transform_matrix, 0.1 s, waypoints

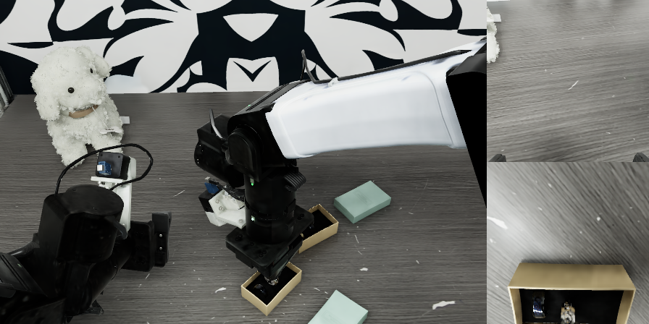R 232 -33 49, 0 -1 -100, 76 -65 0, 7. L 292 154 91, 90 -12 -42, -14 -99 -1, 76. Camera -138 -25 570, 75 5 -66, 3 -100 -4
right matrix: 0.645 0.764 -0.005 0.232 0.764 -0.645 -0.009 -0.033 -0.010 0.002 -1.000 0.049; gripper: 0.007
left matrix: 0.415 -0.140 0.899 0.292 -0.067 -0.990 -0.123 0.154 0.907 -0.010 -0.420 0.091; gripper: 0.076

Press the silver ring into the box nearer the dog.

right matrix: 0.661 0.750 -0.009 0.233 0.750 -0.661 -0.014 -0.033 -0.016 0.002 -1.000 0.049; gripper: 0.002
left matrix: 0.417 -0.140 0.898 0.292 -0.071 -0.990 -0.121 0.153 0.906 -0.013 -0.423 0.091
